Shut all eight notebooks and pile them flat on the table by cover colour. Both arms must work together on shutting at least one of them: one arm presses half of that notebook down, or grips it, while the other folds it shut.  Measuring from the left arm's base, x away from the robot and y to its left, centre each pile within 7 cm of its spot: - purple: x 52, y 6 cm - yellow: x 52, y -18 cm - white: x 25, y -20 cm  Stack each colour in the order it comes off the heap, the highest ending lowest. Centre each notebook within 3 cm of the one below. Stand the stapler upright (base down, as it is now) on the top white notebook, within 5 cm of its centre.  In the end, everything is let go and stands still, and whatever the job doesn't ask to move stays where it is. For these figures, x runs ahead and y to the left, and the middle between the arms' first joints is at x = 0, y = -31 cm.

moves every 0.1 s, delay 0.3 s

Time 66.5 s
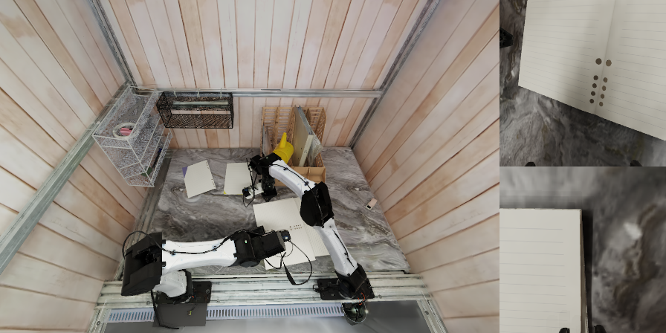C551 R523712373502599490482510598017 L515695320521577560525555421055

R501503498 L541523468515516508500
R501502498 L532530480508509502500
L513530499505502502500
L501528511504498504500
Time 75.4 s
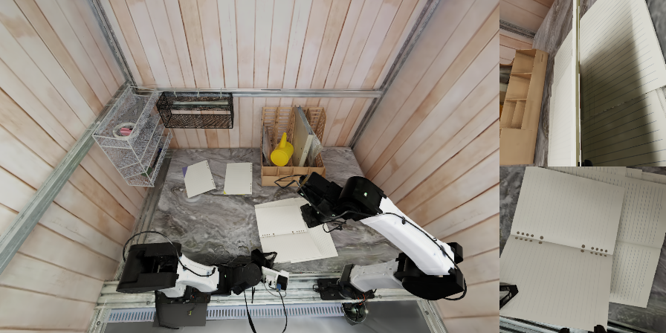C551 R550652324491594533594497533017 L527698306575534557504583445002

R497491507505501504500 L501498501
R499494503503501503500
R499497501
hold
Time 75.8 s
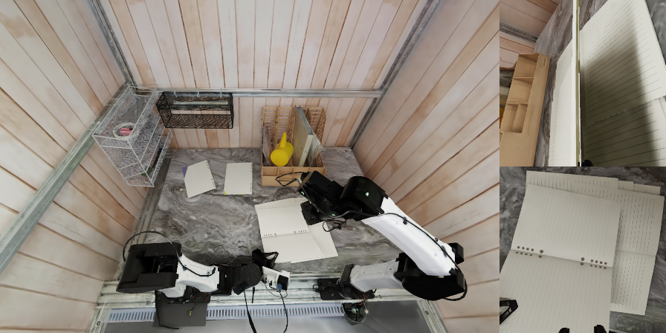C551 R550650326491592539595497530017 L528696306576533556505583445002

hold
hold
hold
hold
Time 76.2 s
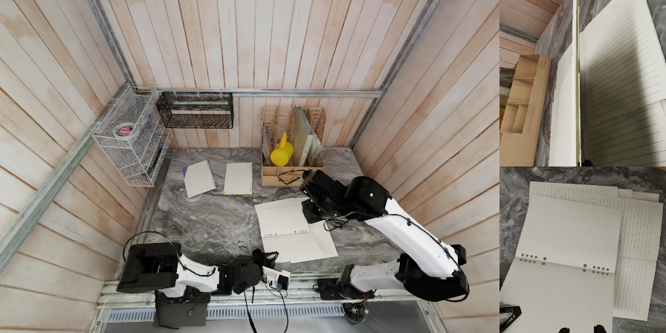C551 R550649327489591541596498529017 L529696306576532556506583444002

hold
L491497502502497507499
L482493504504493514499
L470486511506488518499
L460485517507483521499
L453486524504478518499
L449485529502475515499
L442484537499471509499
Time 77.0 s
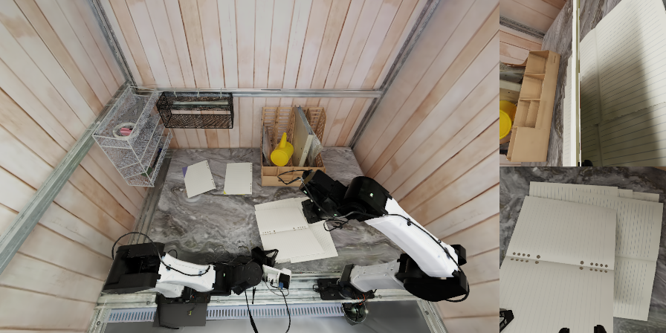C551 R550649327489591541596498529017 L527688307572533561506584447002

L437482545496468504499
L435482555495464500499
L439480558495464497499
L453477563497464493499
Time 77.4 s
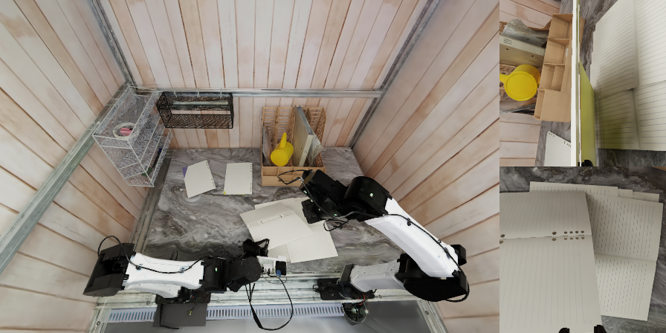C551 R550649327489591541596498529017 L516677315557536574515584448002

L464474567498464490499
L479482571499463494499
L488493573497464498499
L494504570496465502499
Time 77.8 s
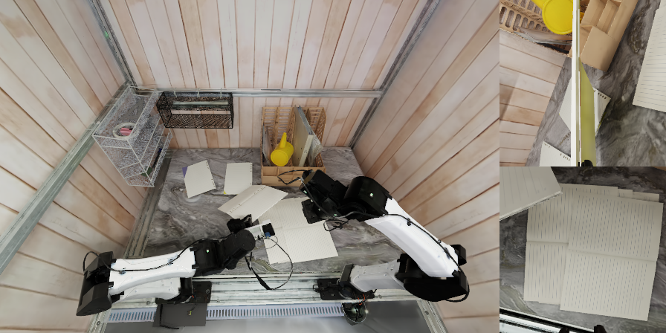C551 R550649327489591541596498529017 L501668335530536589542578454002

L494508567495466505499
L494507559495469506499
L493506553494472507499
L494507546495475504499
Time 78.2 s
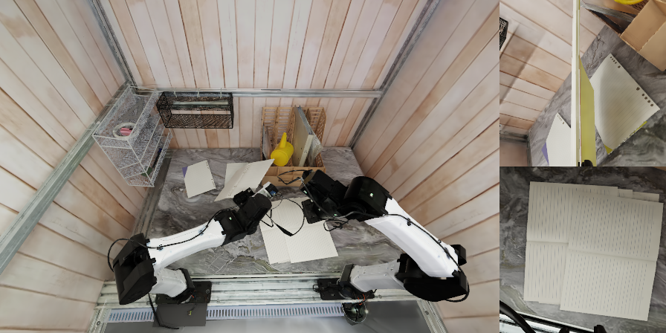C551 R550649327489591541596498529017 L502664360499538593561574470002

L496510543496477502499
L504520538498481494499
L511528536499484488499
L519533526499491479499
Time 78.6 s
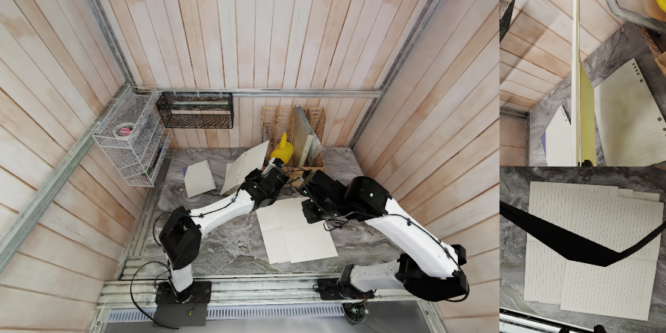C551 R550649327489591541596498529017 L507663382478541588570570484002

L527533519500497471499
L524535510500502465499
L522537509500504463499
L509545503496506466499
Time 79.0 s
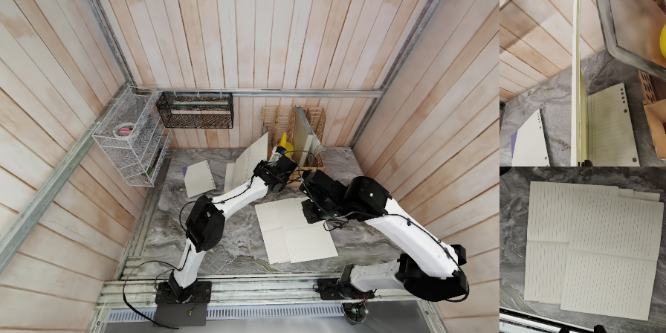C551 R550649327489591541596498529017 L515669394476544586583555495002

L499539498494506468499
L487516495494507467499
L485497492494509465499
L483484493497509463499
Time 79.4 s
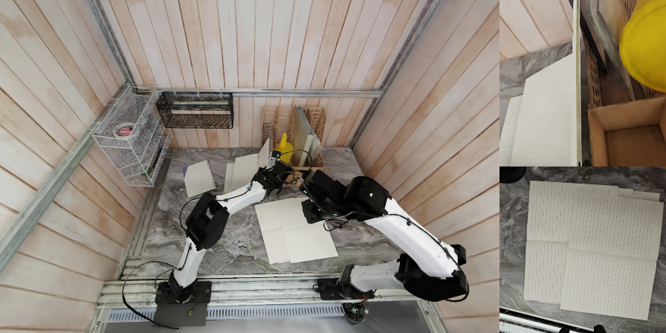C551 R550649327489591541596498529017 L519683397493551586597525493002

L481477495499507462499
L479480498500506461499
L480484498500507462499
L480488497501507462499
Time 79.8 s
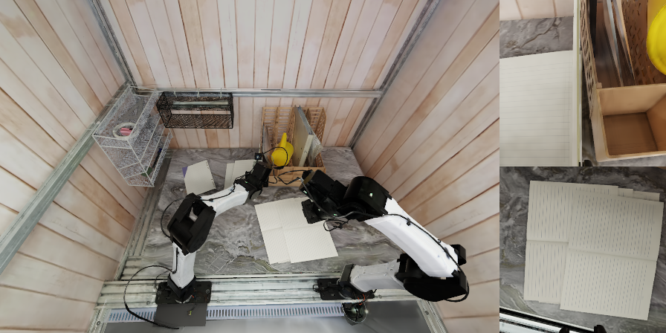C551 R550649327489591541596498529017 L511686395514555582599491489002

L480489497502508462499
L479492496503507463499
L477493496503507464499
L471514494496500470514
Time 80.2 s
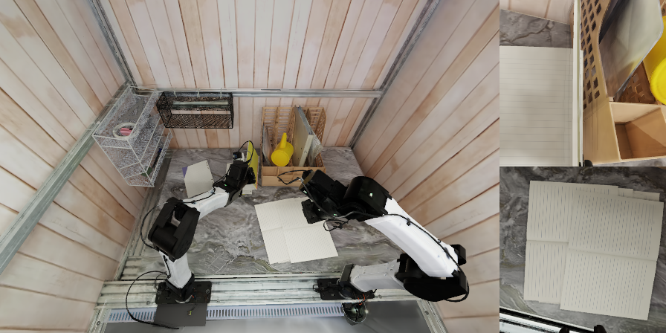C551 R550649327489591541596498529017 L501684396535547581589455488002

L465533493489495475505
L466545488478486481529
L467558483468480486525
L477553484466480487527
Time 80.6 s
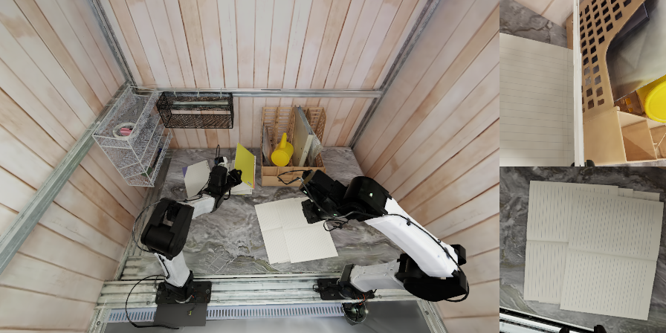C551 R550649327489591541596498529017 L489687397547535581569429491007

L482546486468481486511
L485538490472482485514
L487531495475483485509
L484532498476484485507
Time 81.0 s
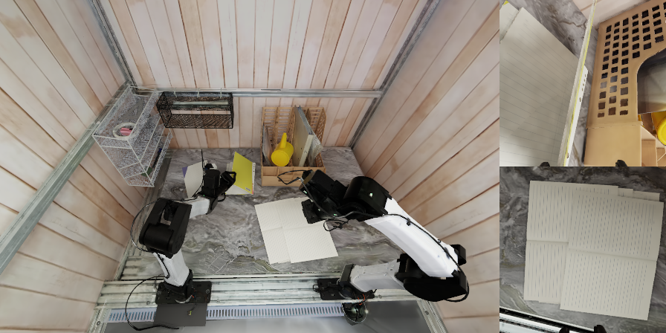C551 R550649327489591541596498529017 L481695396541543581554417516041

L481538498476484485500
L479540496477487488500
L481540494479491491500
L478530491485498497500
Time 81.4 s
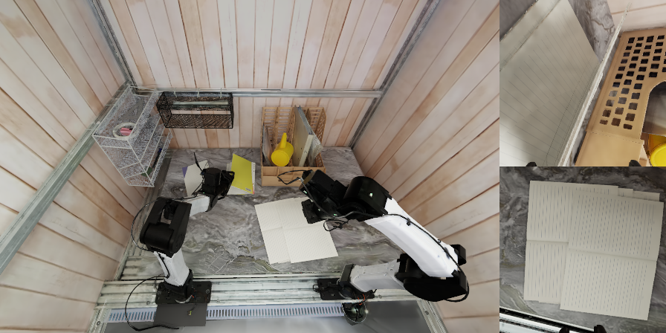C551 R550649327489591541596498529017 L479698397537549579535414538054

L474522489491504501500
L464517488493502503500
L457516486494498504500
L470516484493499504500
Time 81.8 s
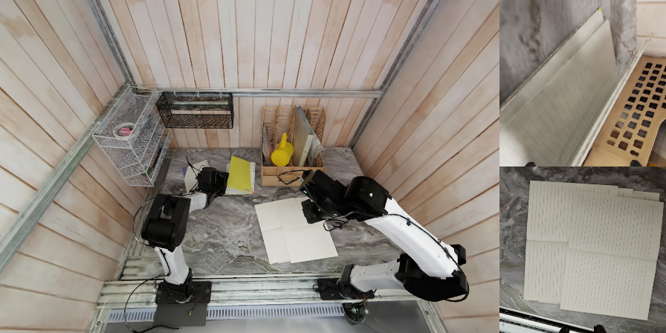C551 R550649327489591541596498529017 L472703398534555576522417551055

L486516481493501503500
L499514482493503503500
L502515482493503502500
L501516482493503503500
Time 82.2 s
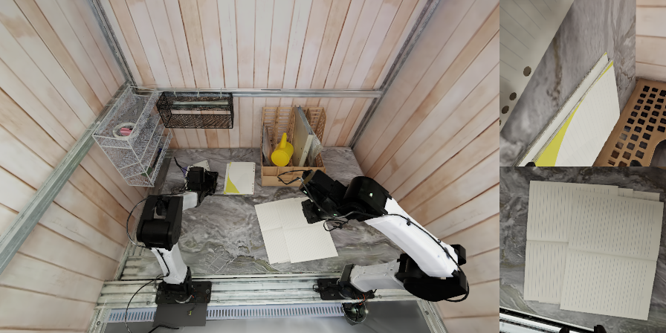C551 R550649327489591541596498529017 L460704400530555578520417552055

L501516482493503503500
L501514485494503502500
L501510490495502501500
L501505495
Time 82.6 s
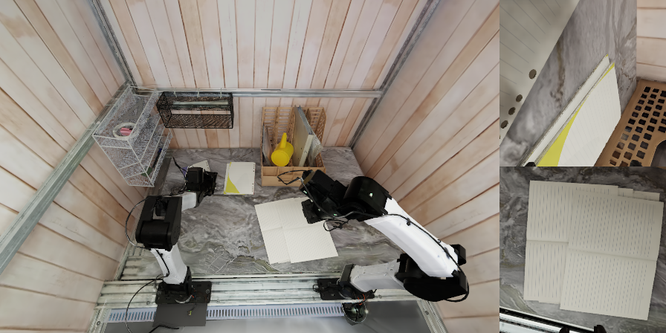C551 R550649327489591541596498529017 L459704398530556577521417552055

L500502498
hold
hold
hold
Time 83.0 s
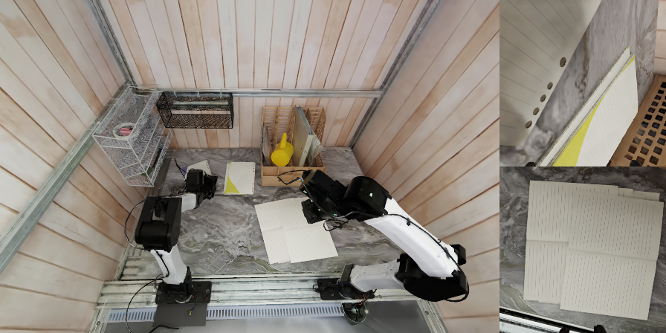C551 R550649327489591541596498529017 L459707395531561573523420556055

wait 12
R490513513499479498500 L504493490501519513500
R481526526499458497500 L508488479501538526500
R479538539499443494500 L513480472504549535500
R475539544501434495500 L513476469507553538500
R479541545500437494500 L520486460506549537500
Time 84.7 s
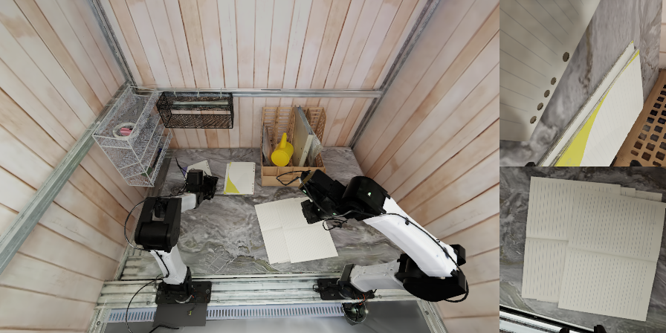C551 R550652328489592538594497535017 L460707393534563570532422554055

R487544544499443493500 L528495453505544536500
R493546542497449492500 L537502445504542535500
R498548540495452491500 L540504441504541535500
R500548538493454491500 L536507439503539536500
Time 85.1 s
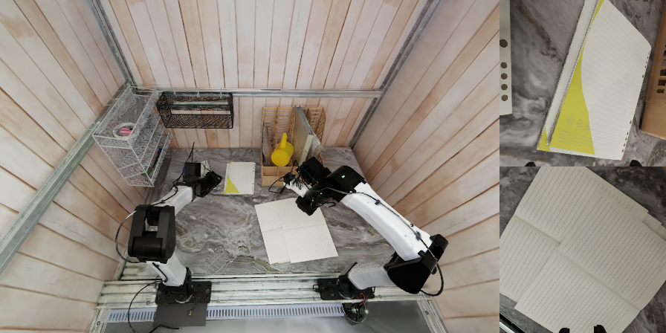C551 R549668342484596522565494576017 L465696387541569560574437522055

R501545539493455491500 L531511438502537537500
R500542541493456493500 L529511441502536537500
R500541542492458493500 L528509443503535537500
R500542543494464494500 L530501453507533537500
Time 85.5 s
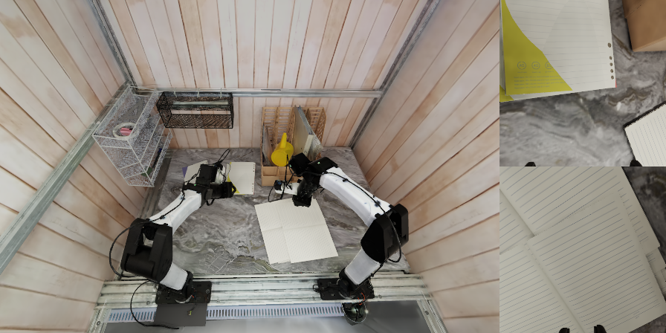C551 R551687354491600504528499596017 L482692371543576548590462480055

R500543542496471494500 L533492463513531535500
R505540526496483496500 L539489469521527533500
R508537514495494497500 L543495471527523531500
R507522505497499498500 L545507463529523532500
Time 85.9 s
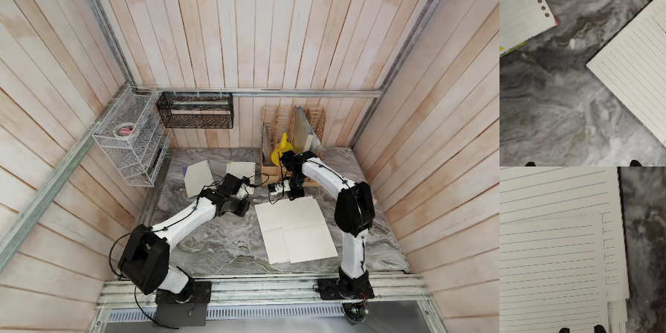C551 R550702369498600494492506600017 L497692353534586538582493443055

R504511502 L547514460530523532500
R502504499 L547520456530524534500
R502503498 L547521454530526534500
R502503497 L549519453530527534500
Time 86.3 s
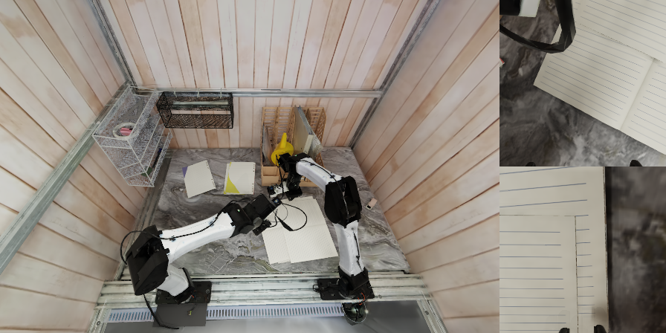C551 R551713375502600490485510598017 L515690337527583549555528422055

R501503497 L549519451530528534500
R501503497 L550522451527526529500
R501502497 L550527451524524524500
R501502497 L538533466516516515500
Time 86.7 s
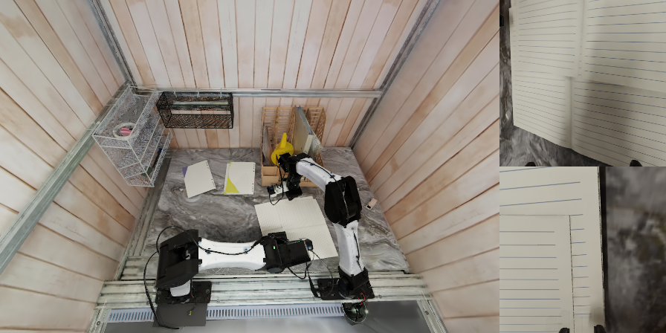C551 R551713375502600491485509598017 L535697316522576561514560421055

R501500497 L528539479510510508500
R501500497 L508538497506503507500
R501500498 L497535510504499507500
L493525511504498507500
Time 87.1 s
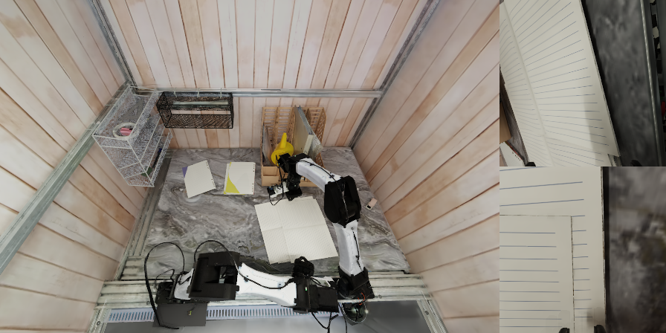C551 R551714375502600490485510598017 L552706298527569567482572433055

L492518510504498506500
L491516508504499507500
L490516507504499507500
L490516507504499507500
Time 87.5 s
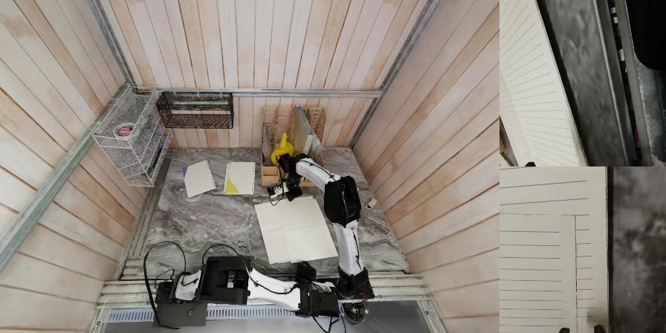C551 R552714374502599490485511598017 L555712297528569567480572434055

L490517507504499507500
L490515506504499506500
L492509505503499505500
L496502503
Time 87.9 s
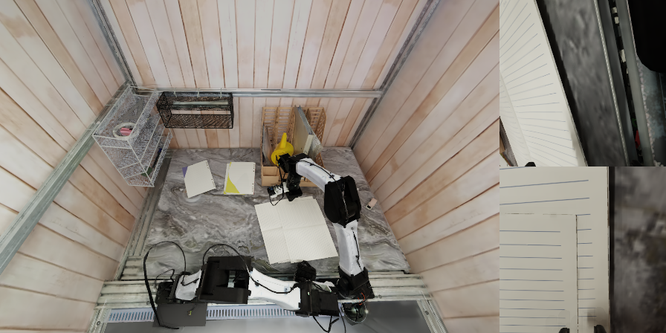C551 R552714374503599489485511598017 L555713297527569567479573435055

hold
hold
hold
R508507499
